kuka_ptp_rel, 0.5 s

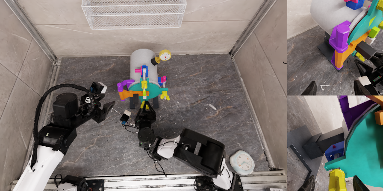R joints 61 123 48 72 61 -65, 346 13 113, 100 0 -3, 3 -38 92, 55. L joints -11 62 50 -22 23 15, 319 166 245, 66 -56 -50, -64 -77 0, 50. Camera 33 30 838, 45 -2 -89, -4 -100 0

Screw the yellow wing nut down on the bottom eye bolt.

R: PTP_REL {A1 -0.12, A2 -0.11, A3 -0.21, A4 0.19, A5 -0.30, A6 0.13}
R: GRIP(55.0)
L: GRIP(51.3)
